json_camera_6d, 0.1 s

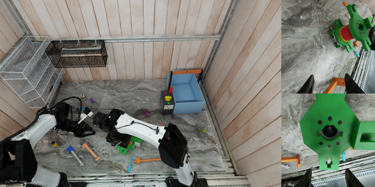R -102 253 782, 2 62 78, 94 25 -22, 59. L -270 207 844, 74 38 56, 53 19 -83, 51. Camera 903, -3 -63 -78
{"right": {"position": [-0.102, 0.253, 0.782], "rotation": [0.331, -0.744, 0.581, 0.943, 0.246, -0.223], "gripper": 0.059}, "left": {"position": [-0.270, 0.207, 0.844], "rotation": [0.414, -0.908, 0.063, 0.533, 0.185, -0.826], "gripper": 0.051}}

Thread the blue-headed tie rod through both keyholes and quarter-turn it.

{"right": {"position": [-0.101, 0.253, 0.779], "rotation": [0.331, -0.744, 0.581, 0.943, 0.244, -0.225], "gripper": 0.059}, "left": {"position": [-0.311, 0.223, 0.849], "rotation": [0.208, -0.854, 0.477, 0.752, -0.172, -0.636], "gripper": 0.052}}
